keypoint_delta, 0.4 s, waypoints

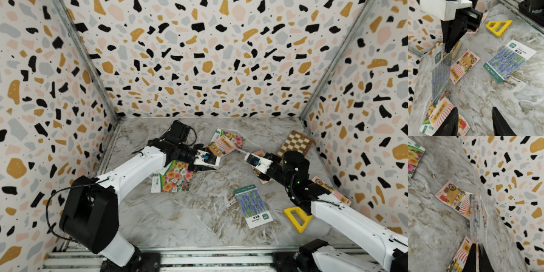R 210 606 395, -48 40 78, 46 -65 61, 4. L 47 591 357, 86 51 1, -24 42 -87, 39. Camera 795, 1 77 64, 100 -1 0

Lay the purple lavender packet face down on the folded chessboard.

R568529565598464553590460534 L499503499499503494501501502
